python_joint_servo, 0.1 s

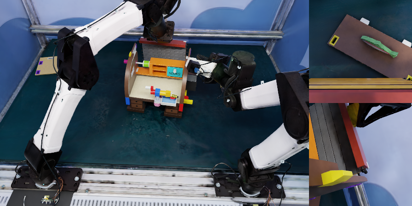R joints 11 78 26 50 -20 -68, 373 -170 198, 85 52 -7, 26 -31 91, 0. L joints -39 133 138 -56 -18 -23, 479 -33 209, 65 -15 -75, -19 -98 4, 40. Camera -296 -34 686, 67 3 -74, 4 -100 0
right.servo_j([0.199, 1.369, 0.452, 0.876, -0.352, -1.181])
right.gripper.move(0.000)
left.servo_j([-0.688, 2.313, 2.410, -0.970, -0.312, -0.406])
left.gripper.move(0.040)

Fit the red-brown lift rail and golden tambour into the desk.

left.servo_j([-0.716, 2.322, 2.399, -0.911, -0.412, -0.438])
left.gripper.move(0.000)
